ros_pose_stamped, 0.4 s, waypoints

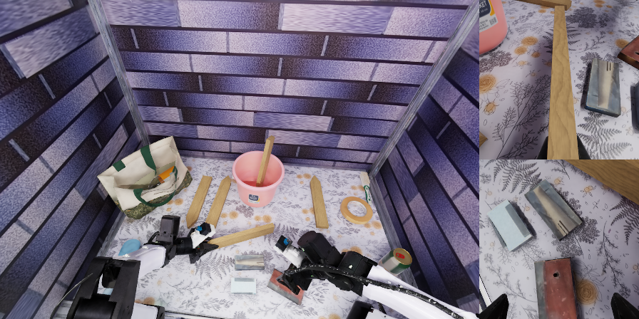R 151 -107 114, 27 49 -83, 80 -60 -9, 86. L 252 138 70, 26 -85 -46, -95 -30 3, 18. Camera -115 51 885, 70 -1 -71, -1 -100 1
right_pose: {position: {x: 0.1512, y: -0.1071, z: 0.1141}, orientation: {x: -0.860, y: -0.416, z: -0.241, w: 0.169}}
right_gripper: {position: 0.0856}
left_pose: {position: {x: 0.2516, y: 0.1380, z: 0.0703}, orientation: {x: 0.693, y: -0.500, z: 0.413, w: 0.316}}
left_gripper: {position: 0.0179}

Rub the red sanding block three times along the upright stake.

right_pose: {position: {x: 0.1272, y: -0.1221, z: 0.0586}, orientation: {x: -0.848, y: -0.488, z: -0.180, w: 0.104}}
right_gripper: {position: 0.0933}
left_pose: {position: {x: 0.2569, y: 0.1457, z: 0.0539}, orientation: {x: 0.665, y: -0.533, z: 0.403, w: 0.335}}
left_gripper: {position: 0.0000}
